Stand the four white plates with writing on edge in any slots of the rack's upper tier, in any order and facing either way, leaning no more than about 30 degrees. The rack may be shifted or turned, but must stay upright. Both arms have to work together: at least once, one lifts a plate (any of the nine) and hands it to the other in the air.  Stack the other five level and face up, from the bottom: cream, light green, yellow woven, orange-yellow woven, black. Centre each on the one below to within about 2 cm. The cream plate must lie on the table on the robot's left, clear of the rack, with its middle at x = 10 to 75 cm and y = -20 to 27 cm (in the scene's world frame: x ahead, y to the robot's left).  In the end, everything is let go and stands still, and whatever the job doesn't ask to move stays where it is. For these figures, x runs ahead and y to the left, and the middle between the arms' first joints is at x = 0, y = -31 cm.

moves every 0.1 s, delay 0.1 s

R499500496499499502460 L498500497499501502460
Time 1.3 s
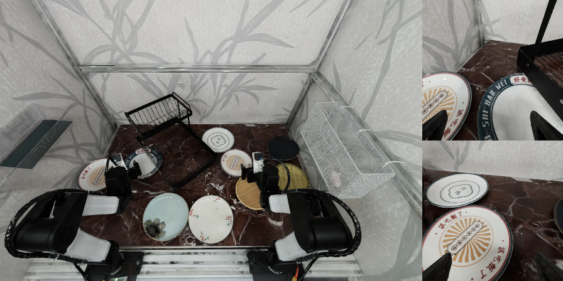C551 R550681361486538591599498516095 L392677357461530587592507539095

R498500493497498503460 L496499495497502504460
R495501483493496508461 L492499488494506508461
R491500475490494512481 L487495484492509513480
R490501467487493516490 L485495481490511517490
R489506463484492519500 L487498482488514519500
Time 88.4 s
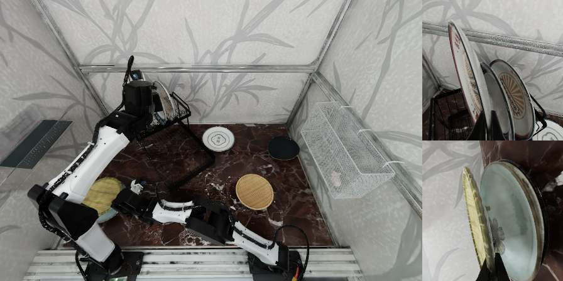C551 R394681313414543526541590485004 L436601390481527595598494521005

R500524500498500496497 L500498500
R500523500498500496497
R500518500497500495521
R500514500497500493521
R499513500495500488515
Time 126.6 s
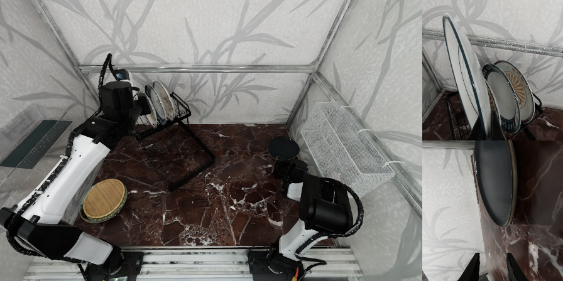C551 R585683370501544590493590457030 L431594381489525596599493513005

R525510499499511497500 L496496504501498499495
R526509500499511497500 L496497505500498499495
R523507501500511496500 L497496504
R520506501500510496500 L498495502
R518505500500509497500 L498495500
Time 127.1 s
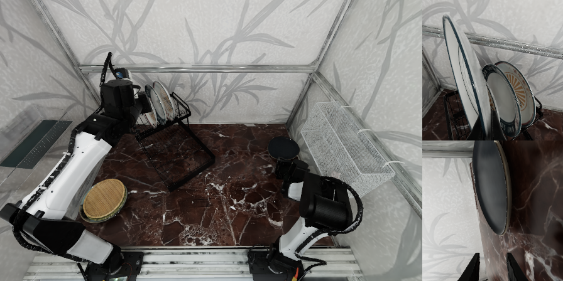C551 R588685370505544589492589456030 L431595383488526596598491515005

R516505500500508497500 L498495499
R516504500500508497500 L498495499
R516505499500508497500 L498495499
R514504499500507498500 L498496499
R511501499500505498500 L498497500
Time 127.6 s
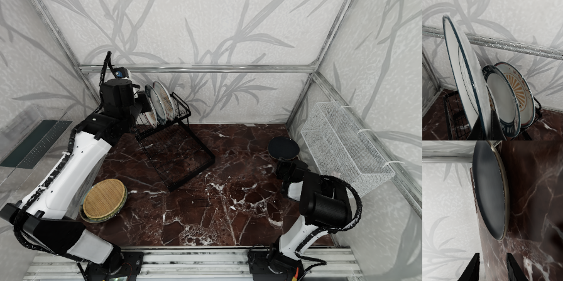C551 R590686370509544589492590456030 L431594382488526596598490515005

R506500499500503499500 L498499500
R503499500
hold
hold
hold
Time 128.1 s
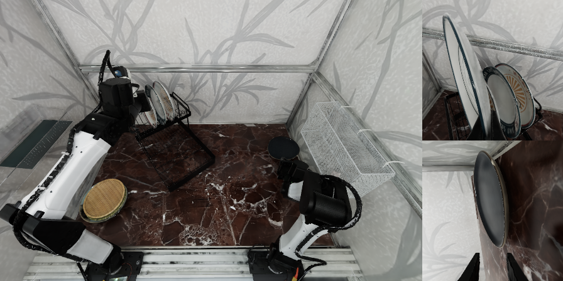C551 R593686370513544589492590457030 L430593382488526596598491515005

hold
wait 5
L501507499
L501513499
L501528498500501500495
L501535495502502499495
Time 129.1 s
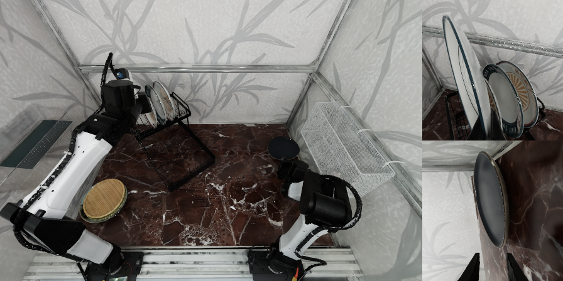C551 R593686370514544589492590457030 L430598383487527595598493516005

L500528492504503498495
R499503502 L500514493508503497495
R500506504 L500504494510502496495
R501516510 L498504494510502496495
R502524515 L498506494508502497495
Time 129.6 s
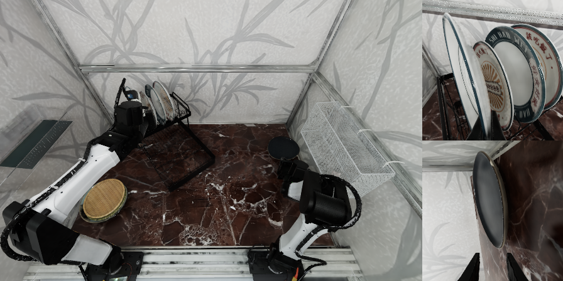C551 R593687370513545588491589456030 L430616382487531594599495515005

R502522520 L497504494507501497495
R502514523503500499500 L498504494506501498495
R503502526504500498500 L499502495504501498495
R502502525 L500500495503501498495
R499502518 L500498495
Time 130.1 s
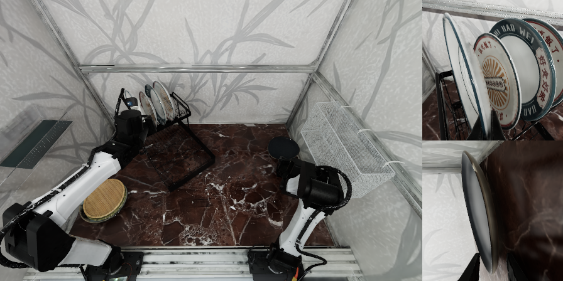C551 R596694378513545589491589456030 L429620381488526596599493515005

R497505511 L501497495
R496505504 L501497494501502499519
R496504502 L501497494501502499519
R496504502500500500470 L503494482501502499514
R496505502500500500470 L505498472
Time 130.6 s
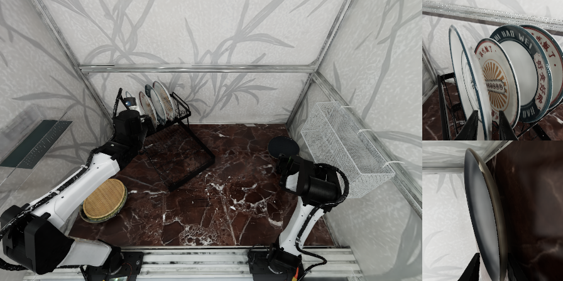C551 R596695381513545588491589456021 L428618380488523597599491515023

R496502503501500499489 L506502465496501500500
R497499504502500499493 L506504462495501501500
R497497504502500499493 L501510464493500501500
R497495504502499500493 L497516467491499502500
R496485504499499500493 L488521471490500502500
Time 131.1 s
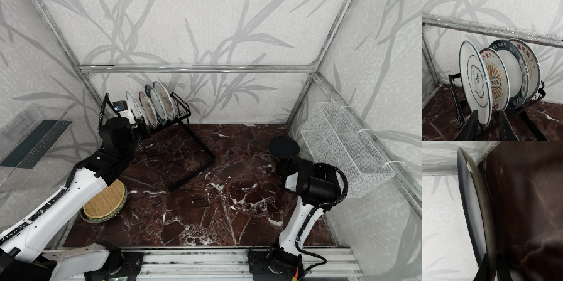C551 R597696381515546587490589454008 L429610367490517598599489512023

R496476504497499501493 L484524475488502502500
R496474503 L486525482488502502500
R497469503499498500493 L487524490488503501540
R498467504 L489528495488504501540
R499466506502498499493 L489530497487504502540
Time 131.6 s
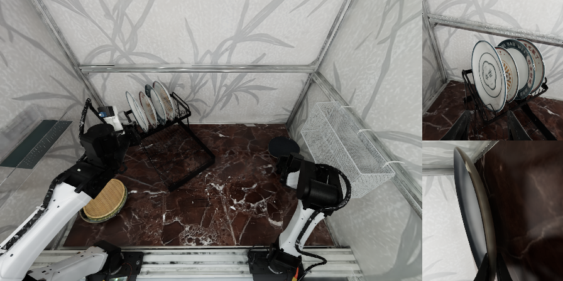C551 R596695380514554583488584447008 L422608358490519598599489513051

R499465506503499498493 L492528497488504502533
R500465508504499498493 L496525497489505502523
R500466508506498497493 L497524497490505502507
R500465509506498497493 L497524497490504501500
R500464509507498497493 L497523497490504501500
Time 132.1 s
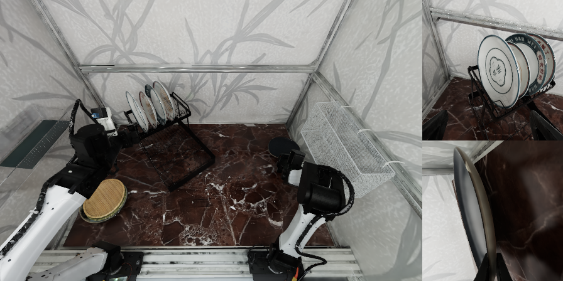C551 R595693379513559580487581443008 L417611357491523597599489512093

R500463510507498497493 L496523498490503501500
R500463510507498496493 L497522498490503502500
R501464511508499496493 L501522499491503501500
R501465511509499496493 L503520499492503501500
R501465511509498496493 L503519499492503501500
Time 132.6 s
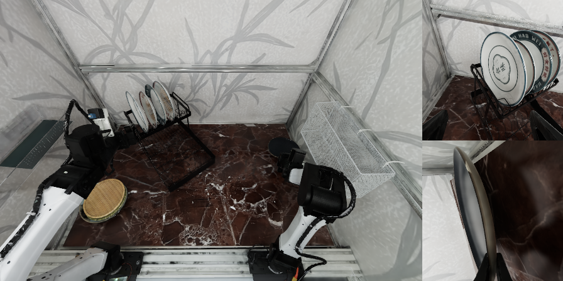C551 R595692379512561578486579441008 L415612357492525596599489511093

R501465511510498496493 L503519499492502501500
R501466511510498496493 L502520499492502501500
R502467512510499495493 L502518499493502501500
R502469512510499495493 L502514500495501501500
R503475511509499496493 L501509501497500501500
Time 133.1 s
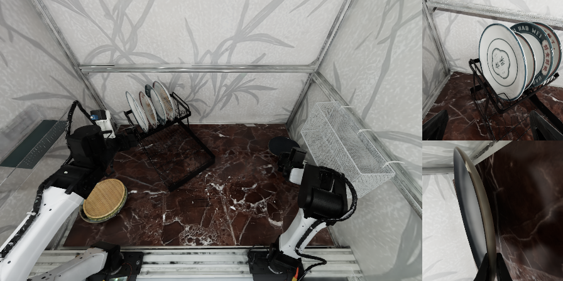C551 R595689379512560579486580441008 L415615356493529595599490510093

R503482510507499497493 L501504501
R503488507505500497493 L501502502
R503493504503500498493 L500502502
R502497502
hold
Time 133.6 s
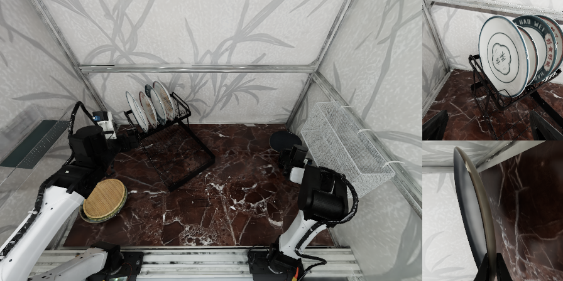C551 R595684382513554583489584447008 L415617356493532595599491510093

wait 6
L500498500
hold
hold
hold
hold
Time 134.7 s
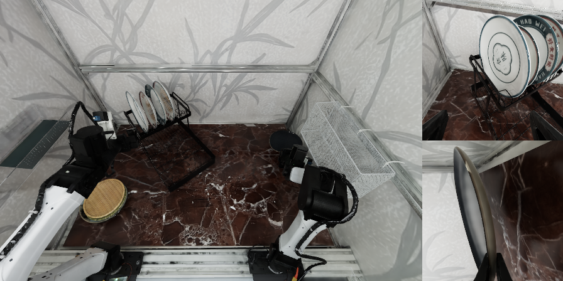C551 R595683382513554583490584447008 L415617357493531595599491510093

hold
R485502495501498501493
R471502490502495502493
R466502487503495502493
R459502484503494503493
R460501484503494504493
R459499483504494505493
R457497482504494505493
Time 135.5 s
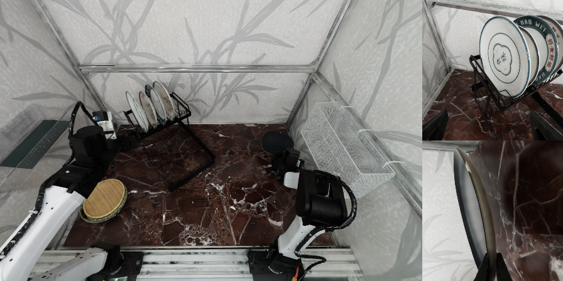C551 R582683378506551586494586449008 L415617357493531595599491511093

R456496482504494504493
R456495481503494504493
R457495481502494504493
R460496480502495504493
R462496480501496503493
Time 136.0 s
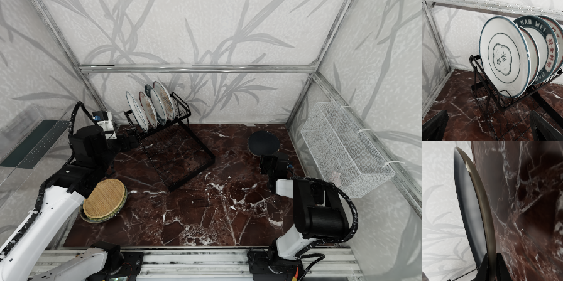C551 R564679373493547588497588453008 L415617357493531595599491511093

R462498479500496503493
R462498479499496502493
R463500478498496502493
R464502477496496502493
R466506476494496501493
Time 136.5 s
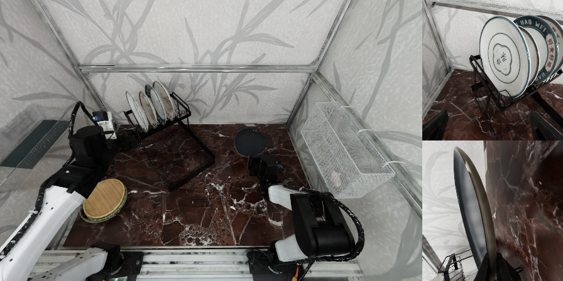C551 R546672368483541590501591459008 L415617357493531595599491511093

R467510475493496500493
R467512475492496500493
R467514475492497499493
R468513475492497499493
R469512476492497498493
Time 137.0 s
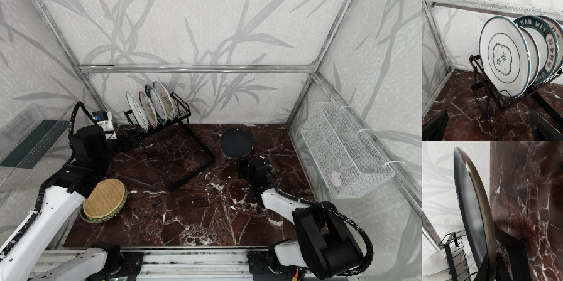C551 R528667362472540587505591460008 L415617357493531595599491511093

R470509478492497498493
R470507481493497497493
R468504483494497497493
R467500485496497497493
R467498485496497497493
